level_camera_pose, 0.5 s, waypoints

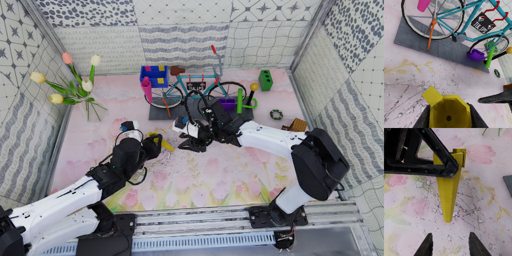R -42 719 371, -80 60 4, 8 5 100, 36. L -139 703 373, 36 45 82, 80 -59 -3, 36. Camera 858, -1 86 51, 100 1 0
R490680343420560504508505600036 L465676343536545582580441497036

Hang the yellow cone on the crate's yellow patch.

L466673344537543582580440495000
